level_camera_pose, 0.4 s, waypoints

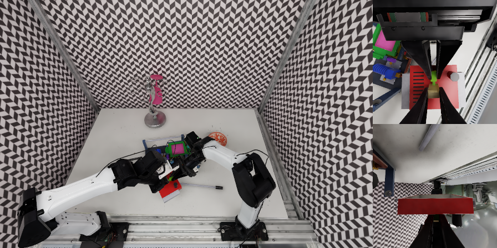R -65 745 301, -75 50 -43, 50 -1 -87, 11. L -97 729 282, 42 87 24, 50 0 -87, 20. Camera 880, -1 77 63, 100 1 0
R484686325425550457550499413011 L476682321542587524550500413020

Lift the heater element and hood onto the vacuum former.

R483686324424549456550500413000 L478682321544586525549500413007
